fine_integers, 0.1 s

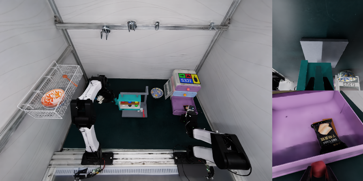R 297 -357 51, 77 -28 -57, -33 -94 1, 23. L 363 224 145, -2 -42 -91, 100 -1 -2, 10. Camera -125 64 865, 64 -2 -76, -1 -100 1
29739,-35725,5070,26067,-4423,13652,2250,36325,22424,14452,19964,19835,-4618,1007

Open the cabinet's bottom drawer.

29272,-35619,5890,25958,-4620,13927,1874,36348,22408,14479,19959,19838,-4603,0
